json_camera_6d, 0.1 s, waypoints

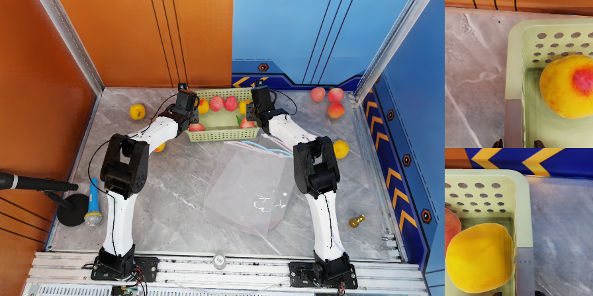R 136 -159 1088, -4 -29 96, 100 -7 2, 22. L -142 -144 1081, -5 -29 96, 100 -6 3, 21. Camera 933, -1 -51 -86
{"right": {"position": [0.136, -0.159, 1.088], "rotation": [-0.059, -0.954, -0.295, 0.997, -0.068, 0.020], "gripper": 0.022}, "left": {"position": [-0.142, -0.144, 1.081], "rotation": [-0.044, -0.955, -0.292, 0.998, -0.056, 0.031], "gripper": 0.021}}

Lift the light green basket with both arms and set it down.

{"right": {"position": [0.137, -0.159, 1.087], "rotation": [-0.052, -0.953, -0.299, 0.998, -0.061, 0.022], "gripper": 0.006}, "left": {"position": [-0.142, -0.144, 1.081], "rotation": [-0.044, -0.958, -0.282, 0.998, -0.055, 0.032], "gripper": 0.004}}
